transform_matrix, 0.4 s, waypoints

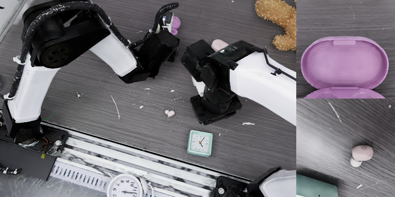R 162 -152 79, 0 -13 -99, 56 -82 11, 33. L 419 28 23, 91 -6 -40, -6 -100 2, 57. Camera -96 -56 703, 38 11 -92, 28 -96 0
right matrix: 0.826 0.563 -0.001 0.162 0.558 -0.819 -0.132 -0.152 -0.075 0.108 -0.991 0.079; gripper: 0.033
left matrix: 0.405 -0.057 0.913 0.419 -0.008 -0.998 -0.058 0.028 0.914 0.016 -0.405 0.023; gripper: 0.057

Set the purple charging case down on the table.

right matrix: 0.814 0.573 0.091 0.171 0.580 -0.800 -0.154 -0.157 -0.016 0.178 -0.984 0.084
left matrix: 0.410 -0.008 0.912 0.415 -0.008 -1.000 -0.006 0.037 0.912 -0.005 -0.410 0.013; gripper: 0.016
